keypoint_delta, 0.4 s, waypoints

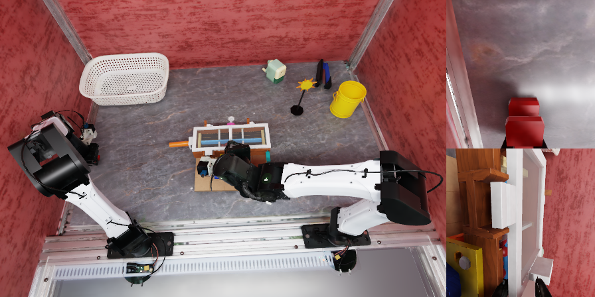R 10 663 377, -22 43 87, -6 -90 43, 20. L -494 814 404, 0 100 4, 100 0 2, 13. Camera 831, -2 87 49, 100 2 0

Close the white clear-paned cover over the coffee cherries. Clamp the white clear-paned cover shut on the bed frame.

R502495499498503498499494501 L500499501489500500516500501
